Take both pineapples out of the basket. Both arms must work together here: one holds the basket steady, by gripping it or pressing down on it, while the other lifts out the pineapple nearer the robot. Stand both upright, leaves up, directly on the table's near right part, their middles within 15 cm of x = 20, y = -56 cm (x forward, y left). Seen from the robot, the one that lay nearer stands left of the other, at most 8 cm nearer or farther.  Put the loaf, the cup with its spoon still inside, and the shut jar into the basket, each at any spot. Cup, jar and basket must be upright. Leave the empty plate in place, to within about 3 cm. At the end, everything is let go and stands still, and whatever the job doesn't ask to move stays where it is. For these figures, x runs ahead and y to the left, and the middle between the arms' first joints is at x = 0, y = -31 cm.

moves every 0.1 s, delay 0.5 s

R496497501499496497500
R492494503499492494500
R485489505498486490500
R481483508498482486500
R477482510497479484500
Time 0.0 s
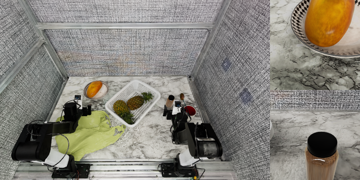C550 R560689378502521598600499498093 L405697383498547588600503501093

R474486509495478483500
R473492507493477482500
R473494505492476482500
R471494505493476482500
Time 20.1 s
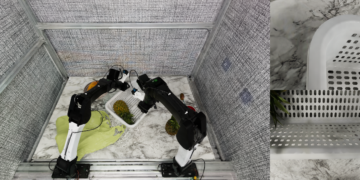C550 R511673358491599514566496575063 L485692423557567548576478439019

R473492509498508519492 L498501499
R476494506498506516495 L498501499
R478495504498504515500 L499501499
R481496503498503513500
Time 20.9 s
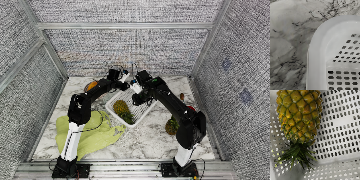C550 R496668366464591520581519555042 L485692423558566548576478439019

R486495500499499510500
R488496498499498508500
R489497497500498507500
R490497497500498507500
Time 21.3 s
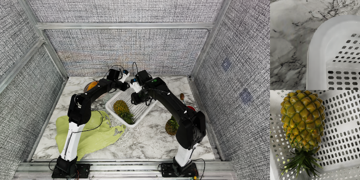C550 R494667368460589522583524551042 L485692423558566548576478439019

R490497497500497507500
R491494497500497506500
R493492498501498505500
R497493499501499503500
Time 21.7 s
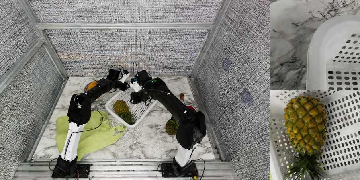C550 R493667369458588523583527549042 L485692423558566548576478439019

R499495499
R500497499
hold
hold
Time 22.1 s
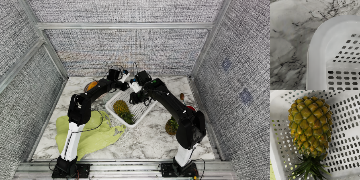C550 R491668368454586521581531549042 L485692423558566548576478439019

hold
hold
hold
hold
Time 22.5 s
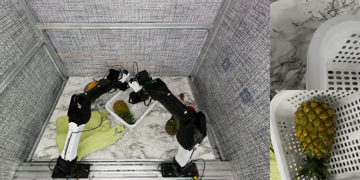C550 R490666368452585522580532550042 L485692423558566548576478439019

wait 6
R500511495497500498500
R499520490495501496500
R497533484492501495500
R495540481491501494500
R495534485493501496500
R492534491495500497500
R488537496496500498500
R489532499497500499500
R486537502
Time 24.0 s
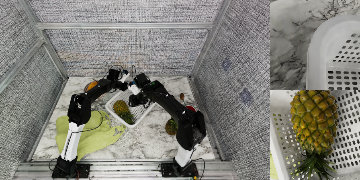C550 R490672364456588517582532548042 L485692423558566548576478439019

R485537505
R486532506
R487530506
R489526506500500500500
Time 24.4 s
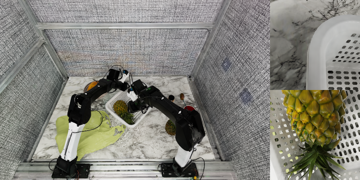C550 R488682359459590511582532547042 L485692423558566548576478439019

R490525504
R491525503
R493523502498500498500
R494521502
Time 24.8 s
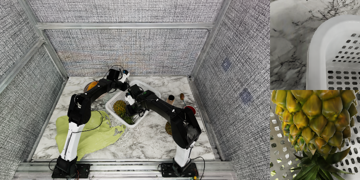C550 R485691358459591509583532546042 L485692423558566548576478439019

R495520502
R496515502
R498515500
R499517497498500498500
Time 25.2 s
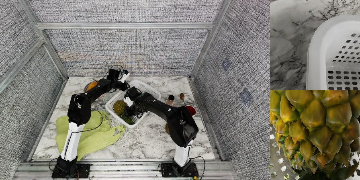C550 R482695359459591509582532546042 L485692423558566548576478439019

R500519496497499497500
R499517497497499498500
R500515499497500498500
R500513499
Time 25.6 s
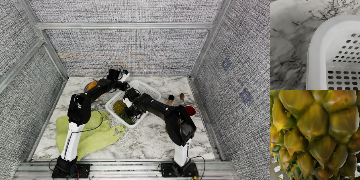C550 R481698359459591509583532546042 L485692423558566548576478439019

R500512499
R500512499
R500512499
R500510499
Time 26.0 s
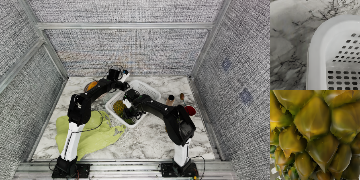C550 R481700359460591508583532546042 L485692423558566548576478439019

R500506499
R500502499
hold
R500500500500499500460
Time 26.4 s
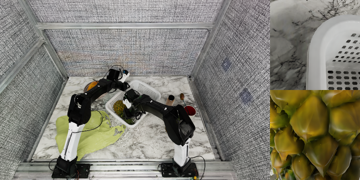C550 R481701359461592508583532546042 L485692423558566548576478439019

R500500500500499500460
R500500500500500500476
R500500500500500500477
R500500500500500500478
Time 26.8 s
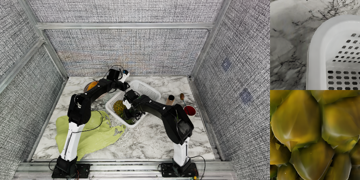C550 R481703358462592507583532545042 L485692423558566548576478439019

R500500500500499500478
hold
hold
hold
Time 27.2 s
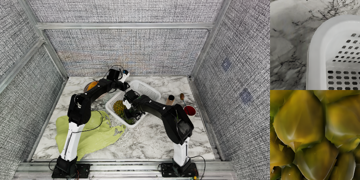C550 R481703358462592507583532545023 L485692423558566548576478439019

hold
R500485499
R500471499501498499490
R503462498503492493490
R504456500506487489490
R508457499508482485490
R514466496507480481490
R521473493507480478490
R525474492508480478490
R526471493511480479490
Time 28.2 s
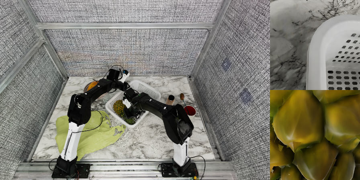C550 R481697358465593505583529548023 L485692423558566548576478439019

R524467496513479482490
R523465498515479483490
R523462499517479485490
R523458500518479486490
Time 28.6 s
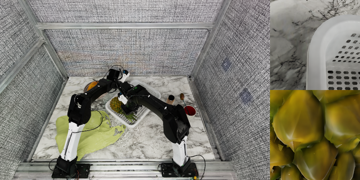C550 R483687357478597507575513564023 L485692423558566548576478439019

R522453499519478487490
R522450500519478487490
R523450501520478487490
R524451502519479487490
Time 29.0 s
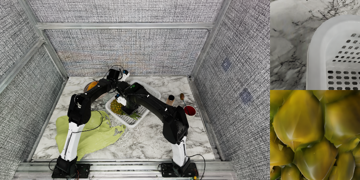C550 R488682355494599512561494579023 L485692423558566548576478439019

R525453501518479486490
R526455500518480484490
R526456500517480484490
R528457499517481482490
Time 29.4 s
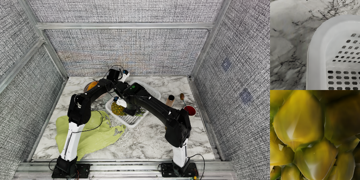C550 R493675354504597524539476589023 L485692423558566548576478439019

R531458499516482481490
R532461498515482480490
R533465497514482479490
R532468497514483478490
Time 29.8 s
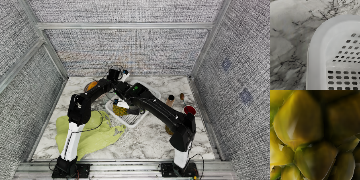C550 R499667354510592538515461591023 L485692423558566548576478439019

R531470497514483478490
R529471497514484478490
R527471498514484478490
R525471499515485478490
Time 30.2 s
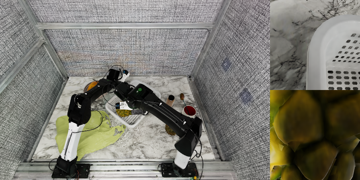C550 R505658353516585551489450586023 L485692423558567548576478439019

R524472500515485478490
R523473500515486477490
R523473500515487476490
R522474500514488476490
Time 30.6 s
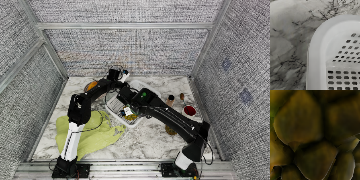C550 R512655351522578559465450579023 L485692423558566548576478439019

R522475500514489475490
R523476499514489475490
R523478498514488475490
R523483498514488475490
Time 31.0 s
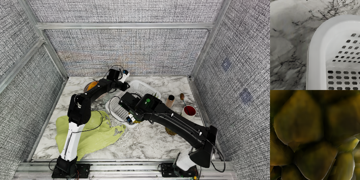C550 R518651350527566570439455565023 L485692423558567548576478439019

R522487498515489475490
R519500499514491477490
R516511500513493480490
R512518502511497487490
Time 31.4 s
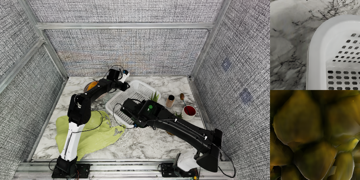C550 R523649349530554578421469552023 L485692423558567548576478439019

R507521503511499493490
R503521503510501498490
R503521503510502501490
R503508503510502502490
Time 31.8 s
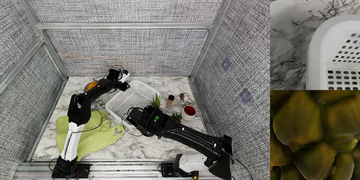C550 R528652348529543585409484539023 L485692423558567548576478439019

R503506503509503502490
R502505503509503502490
R503508503508503501490
R504507502508503500490
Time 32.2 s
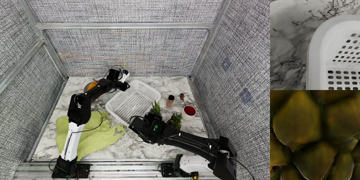C550 R531665347530538587406497534023 L485692423558567548576478439019

R504503502508503501490
R504499502508503501490
R504498502508503501490
R504497502507503500490
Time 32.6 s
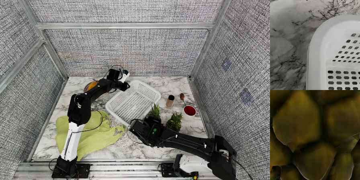C550 R530673348529537588406495534023 L485692423558567548576478439019

R505495501507503500490
R505494501507503500490
R505496501507503500490
R506496501507503500490
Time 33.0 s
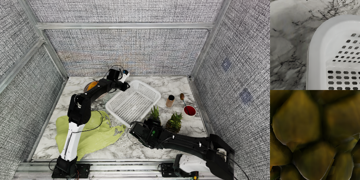C550 R531679348529537588406495533023 L485692423558567548576478439019

R506496500506503500490
R505496500505502499490
R505496500504502499490
R505496499503502499490
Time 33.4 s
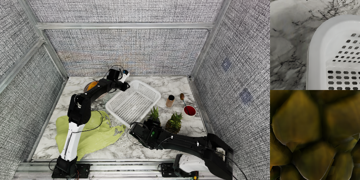C550 R530681348529536589406494533023 L485692423558567548576478439019

R505496499503502499490
R505496499503502499490
R505496500503501499490
R504496500
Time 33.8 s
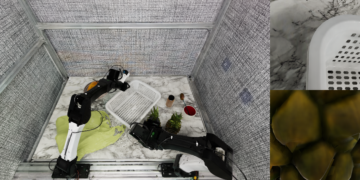C550 R530681348530534589406492534023 L485692423558567548576478439019

R503496500
R501496500
R501496500
R500497500
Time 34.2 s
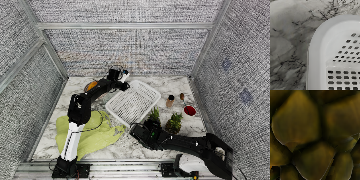C550 R531681348530533590407492535023 L485692423558567548576478439019

R500498500
hold
hold
R500499501500501500540 L500500500500500500526
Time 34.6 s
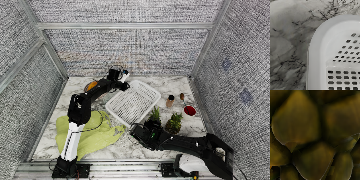C550 R532681348531531590407492535023 L485692423558567548576478439019

R500499501500500500540 L500500500500500500526
R499499501500500500540 L502497503502500499516
R499500500499500501514 L504493506504500498500
R498501500499500501509 L504493507504500498500
